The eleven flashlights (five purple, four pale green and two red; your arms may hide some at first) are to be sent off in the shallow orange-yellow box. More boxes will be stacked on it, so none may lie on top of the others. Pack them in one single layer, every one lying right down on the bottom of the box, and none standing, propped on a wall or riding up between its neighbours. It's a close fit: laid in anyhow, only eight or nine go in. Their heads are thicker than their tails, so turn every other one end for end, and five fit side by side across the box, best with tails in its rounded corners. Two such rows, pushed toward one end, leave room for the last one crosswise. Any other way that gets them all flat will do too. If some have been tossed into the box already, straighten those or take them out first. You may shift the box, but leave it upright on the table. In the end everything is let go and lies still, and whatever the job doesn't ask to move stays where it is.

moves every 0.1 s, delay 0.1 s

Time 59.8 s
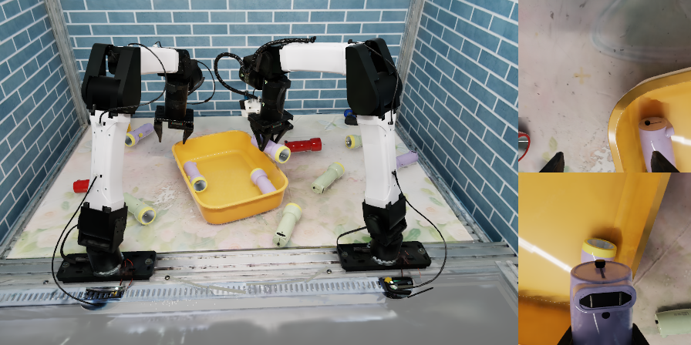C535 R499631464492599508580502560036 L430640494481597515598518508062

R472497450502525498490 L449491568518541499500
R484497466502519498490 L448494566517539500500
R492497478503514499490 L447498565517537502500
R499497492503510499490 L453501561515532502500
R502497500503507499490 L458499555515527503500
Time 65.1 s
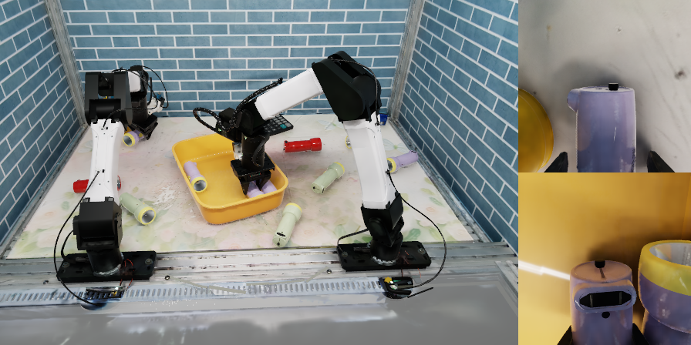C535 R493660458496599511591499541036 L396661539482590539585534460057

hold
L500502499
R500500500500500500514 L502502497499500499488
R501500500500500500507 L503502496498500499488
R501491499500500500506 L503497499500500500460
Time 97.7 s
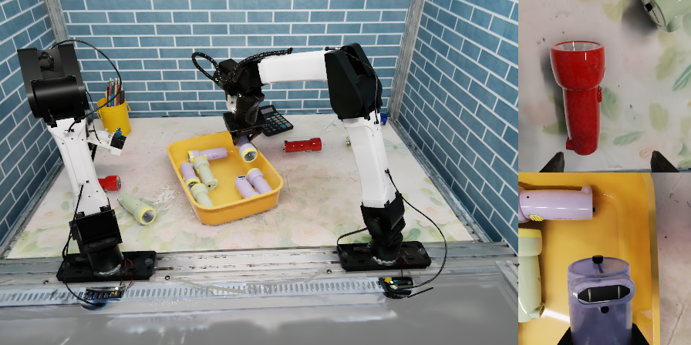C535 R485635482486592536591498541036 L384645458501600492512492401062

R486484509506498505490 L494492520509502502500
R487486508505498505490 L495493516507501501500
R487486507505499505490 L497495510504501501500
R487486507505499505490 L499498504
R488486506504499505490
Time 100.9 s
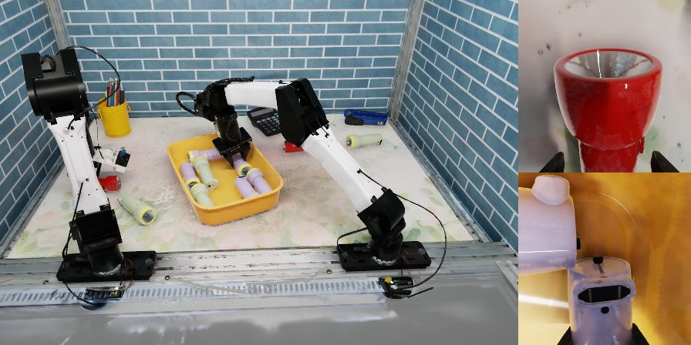C535 R482661494515596522587477543036 L383661462500600501510501400062

R511501501499501497490
R511501501499501497490
R511501501499501497490
R511501501499501497490
R511501501499502497490
R510501500499501497490
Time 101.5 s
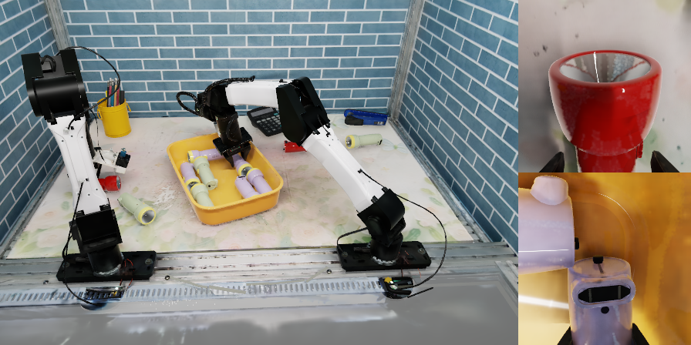C535 R482661494515596522587477543036 L383661462500600501510501400062

R508501499
R505500498
R504500498
R503500498
R503500498
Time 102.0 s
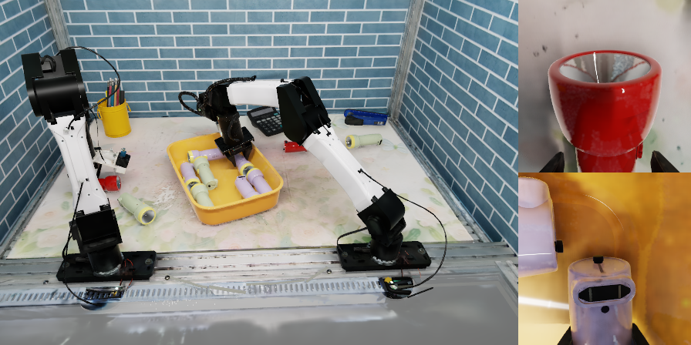C535 R484661495516596522587475542036 L383661462500600501510501400062

R501500498
R501500498
R501500498
R501500498
R501500498
R500500498
R501500498
R501500498
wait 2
R500500498499500500514 L500500499499500500460
R500500498499500500507 L500500499499500500460
R500500498499500500506 L500500499499500500460
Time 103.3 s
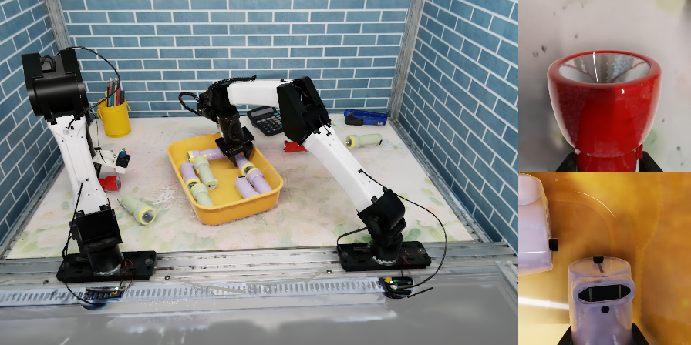C535 R485661494518596521587474542045 L383661462500600501510501400036

R497499502 L500500500500500500465
R495499504502500503500 L500500500500500500465
R495499504502500503500 L500500500500500500465
R495499504502500503500
R496491502501500501500 L502486497498500499490
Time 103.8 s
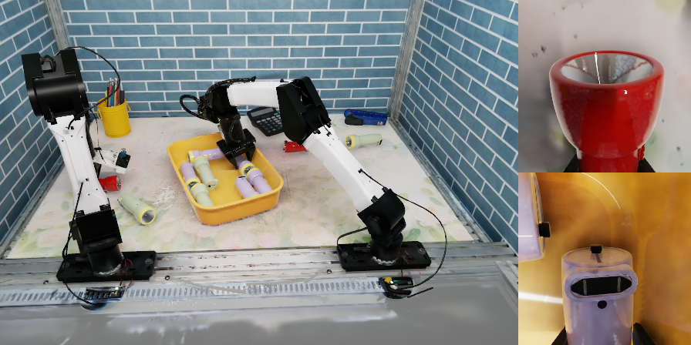C535 R486662493519596519587474543042 L383661462500600501510501400036

R497484499500500500500 L504472494497500499490
R495467500502501502500 L508448494498495499490
R493457500503501503500 L510426498500490501490
R502445503508507509500 L524415508506475504490
R512436506513513514500 L537414514510462505490
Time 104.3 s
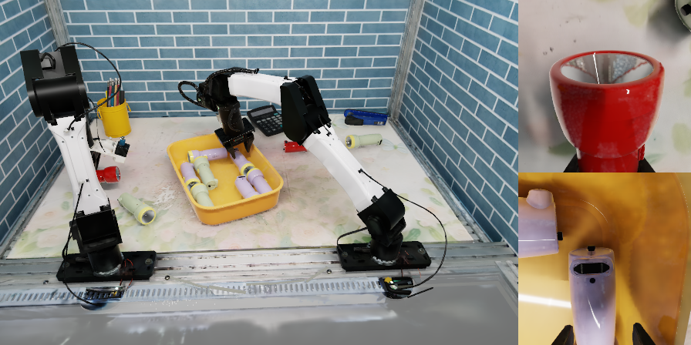C535 R483649495514596524588477541042 L386646462501600498517498401036

R541450511511526514519 L557435512511449504490
R559458524511536516519 L567453510510440502490
R571476534509543514511 L573472512511435500490
R575495535505545512500 L573480520515432500490
R570506533503544510500 L572484524518430499490
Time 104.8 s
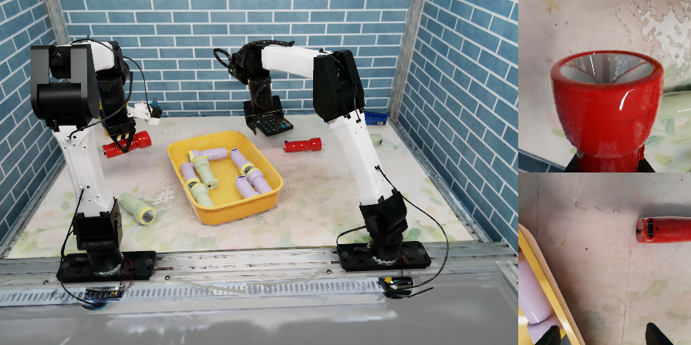C535 R510636502514596526599486500061 L414632466496600504565506424036

R566508531504543509500 L575484527521429499490
R565503531506543509500 L578484531524429497490
R568500531507543509500 L581486534525429495490
R570500530507543508500 L583489534525430493490
R572501529507544506500 L583489533526432492490
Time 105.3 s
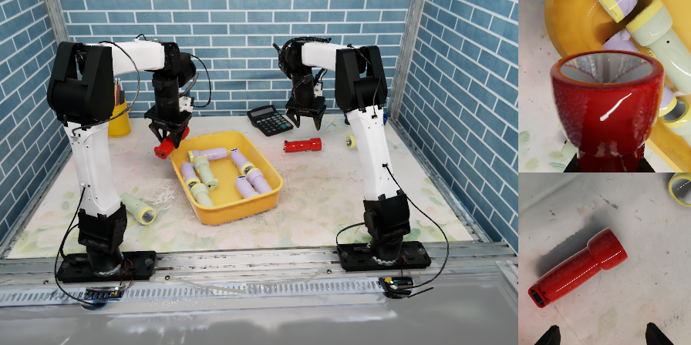C535 R538639513519596519587492451061 L443631469490599512596512474036

R570502529507543505500 L575488531525440492490
R569506530506542504500 L565488529523449492490
R562513525504537503500 L543487524519462493490
R556516521502532502500 L525487519515472495490
R538513515501523501500 L507486515511482497490
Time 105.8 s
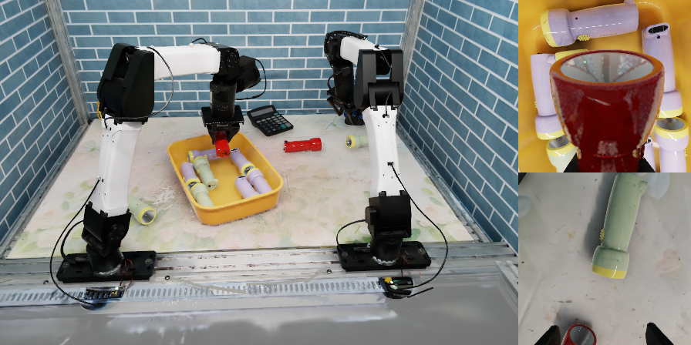C535 R572638526524596517546504411061 L474632476488596524595504532036

R524508513501516500500 L501486513509488499490
R510507507500509499500 L498487511508493500490
R501507503500505499500 L499489511508495500490
R499509500499503499500 L498489511508497500490
R499509500 L499489511507497500490
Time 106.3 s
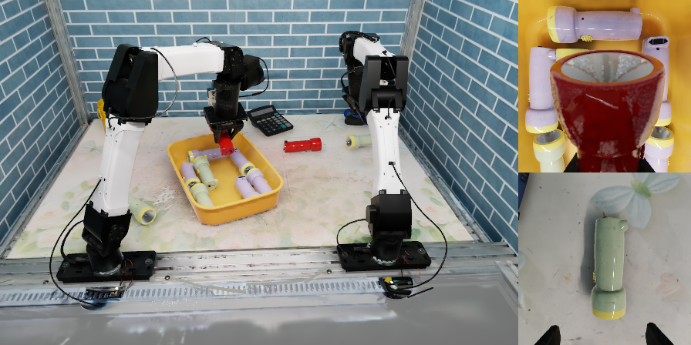C535 R579638529524596516534507406061 L474631477486596525592503540036

R499509500 L500490510507498500490
R498508501 L501491509506499499490
R499507501 L501494506504500499490
R499507501 L501496503
R499507501 L501496501
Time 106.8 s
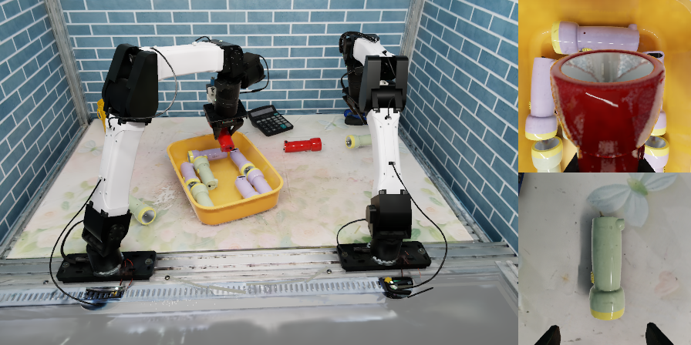C535 R579639528525596515532506406061 L473629479485594530591501542036

R499506501 L501496500
R499503501 L500497499
L500497499
L500497499
L500497499
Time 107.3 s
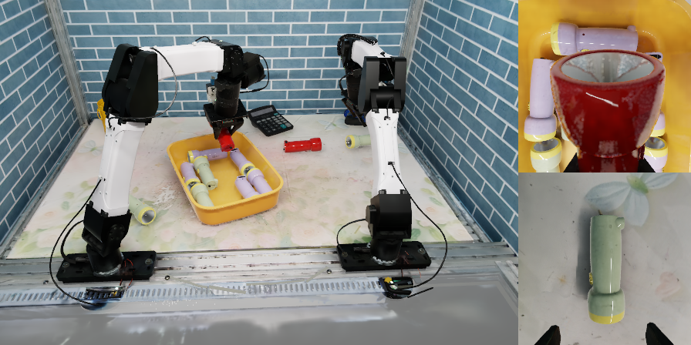C535 R579641528526596514533505406061 L473629479485594530591501542036

L500497499
L500497499
L500498499
hold
hold
hold
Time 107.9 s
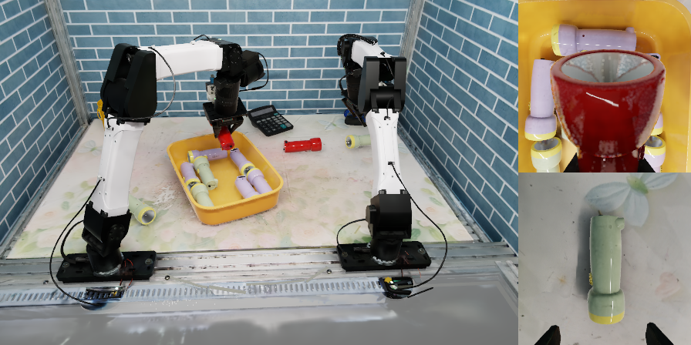C535 R579641528526596514533505406061 L473628479486594531591500542036

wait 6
R507511504498499500500 L506512499491501496490
R514523508496499500500 L512523498483501492490
R522541507493499500500 L516540502475501489490
R527556503489500501500 L514559505469500489490
R526550501492500501500 L509566504473500493490
R520539504497500501500 L507562501480500495490
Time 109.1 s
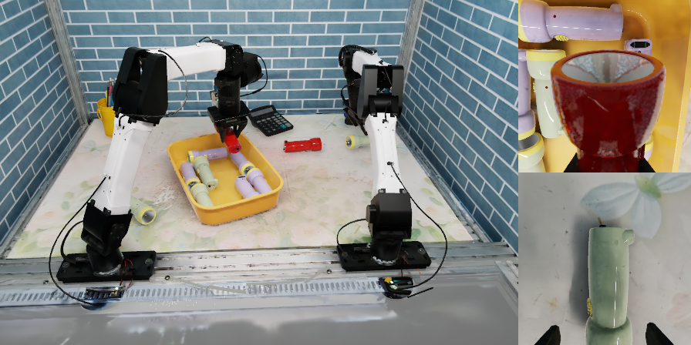C535 R583653531526596508533498406061 L477636483497599514591497542036

R509520504 L506548496488501496490
R504510504 L506540497493501497490
R501505502 L502539496494501499490
R501504499 L500538496495500500490
R500503497 L499538496495500501490
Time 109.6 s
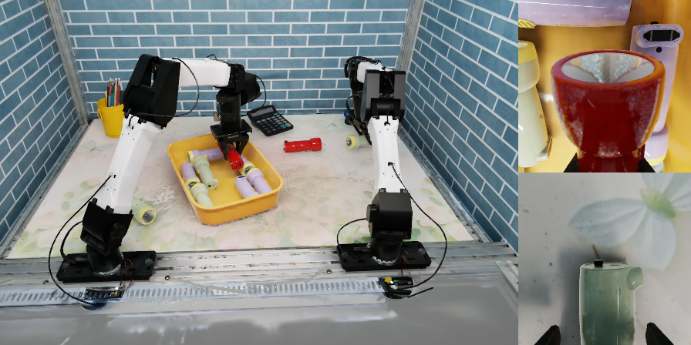C535 R588660533527596507532498405061 L479649483501600504591498541036

R500503496 L498538496495499501490
R500503496 L499534496495499501490
R500503496 L499530496495500501490
R500502496 L499525495495500501490
R499501497 L498523495495499501490
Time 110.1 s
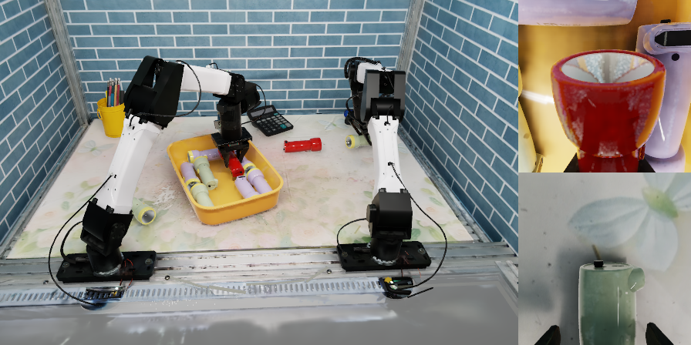C535 R588661532527596507533498405061 L479655483501600504591497541036

L498522494495499502490
R498496501 L497521493494499502490
R499495502 L497520493494499502490
R500495502 L497520493494500502490
R500495502 L497518493495500502490
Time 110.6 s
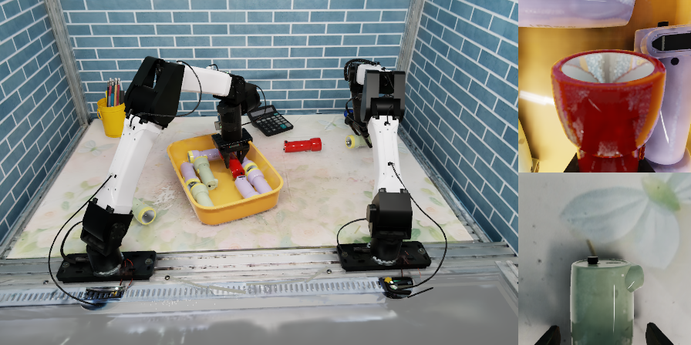C535 R587662531525597505533497406061 L480656483501600504591497540036

R500495502 L498514495496500501490
R500495502 L499506498
R501495502
R500495502
R500495502
R500495502
R501496502
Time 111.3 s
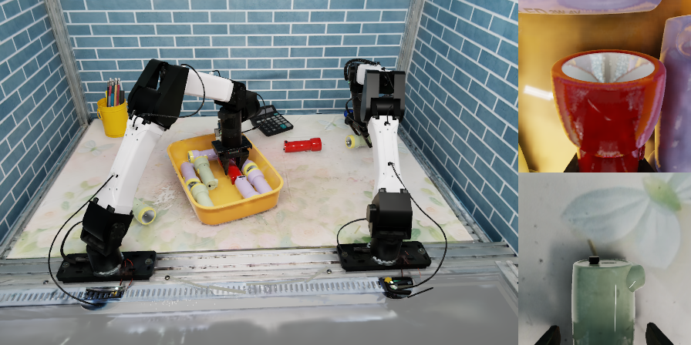C535 R587662531525597506533497406061 L479661482500600500591500541036

R501496501
R500497501
R500497501
R500498500
hold
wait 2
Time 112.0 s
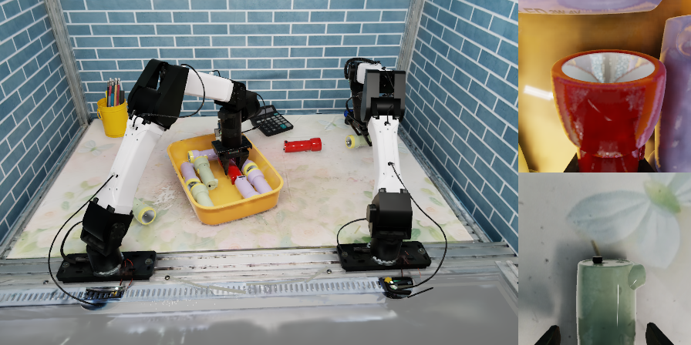C535 R587661532525597507533498406061 L479661482500600500591500541036

hold
R500502499
R500502499
R500502499
R500502499
hold
R500502499499500500460 L500499500500500500514
R500502499499500500460 L501499500500500500507
R500502499499500500460 L500499500500500500507
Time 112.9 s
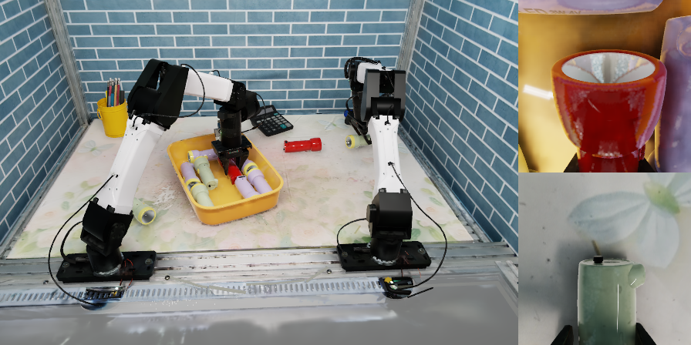C535 R587661532525596507533498406036 L478661481500600499591501541045

R500502500500500500464 L503499501
R500502500500500500464 L503499501
R500502500500500500464 L503499501
R500502499 L502499501
R498490498 L501490499
R496477497501499500490 L500481498
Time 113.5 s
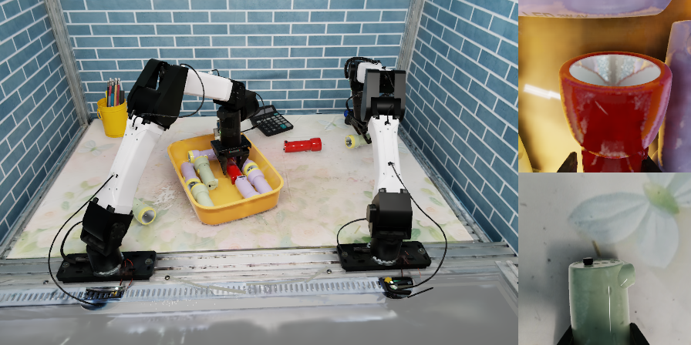C535 R587661532525596507533498406036 L478660482500600499591500541043

R489452498507496500490 L497468495499500501500
R483430499514492499490 L493457491497499502500
R463419491516483500490 L482443485499497501500
R444419486517475501490 L471434477500494500500
R427442480513468501490 L452439463501491500519
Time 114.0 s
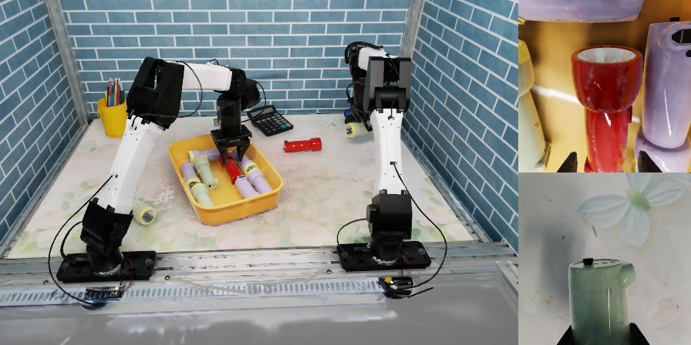C535 R580639527524595519543507410036 L478648481500600499591500541043

R419467476509465501490 L437448455502488499519
R417490473505464500490 L425468445499486501511
R419500473504464500490 L426482445499486501500
R419499473505464500490 L429493446499487501500
R419495474507465500490 L431496447500488500500
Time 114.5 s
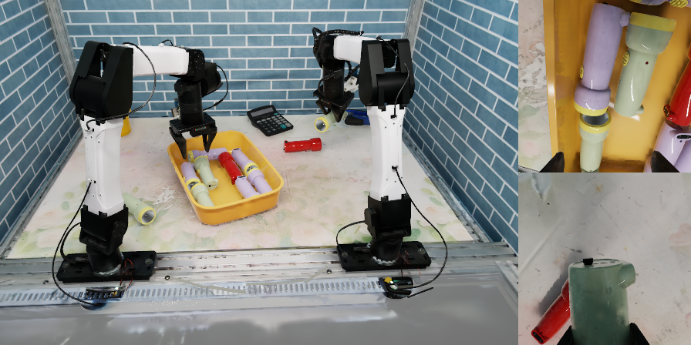C535 R551632513513594530576510435036 L453636464500600499584501554062

R418491474510465499490 L432499450502489500500
R418491473511465499490 L433501451502491499500
R418496473510465498490 L443507457503492500500
R420499474510466497490 L451513463502493500500
R419496476513467496490 L469516475501496500500
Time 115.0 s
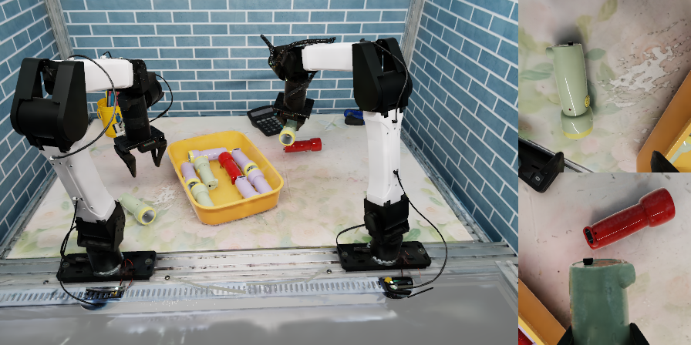C535 R514632496497592539598511482036 L424637444501600500571500570062

R418491477516468496490 L481518484
R417491476517468496490 L493512492
R418495476518469495490 L497507495
R427506479515473495490 L498501497
R435516483513477495490 L498500496
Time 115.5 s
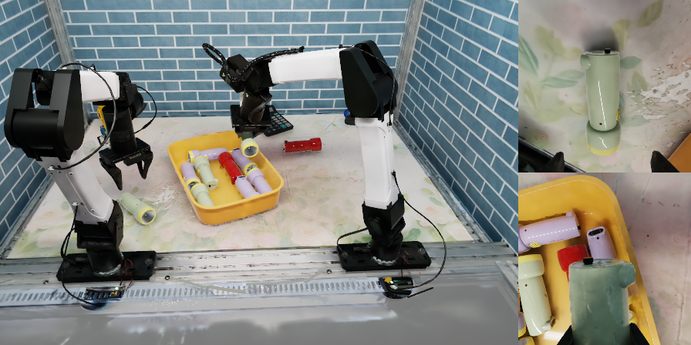C535 R483631480482586547596505528036 L420641441501600499571500571062

R454515492511485497490 L498500495
R468510500509491499490 L498500495
R481502507508496501490 L499501496
R487500510506499501490 L500501498
R490502509505500501490
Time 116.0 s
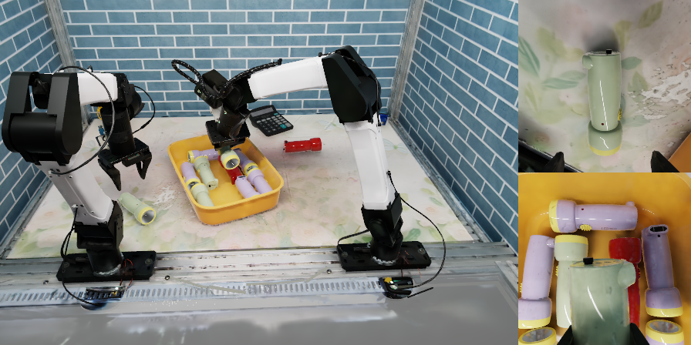C535 R473635475478584549591500541036 L420641440501600501571499571062

R491503507504500501490
R490502507504500501490
R491503507504500501490
R492503505503499500490
R493500503
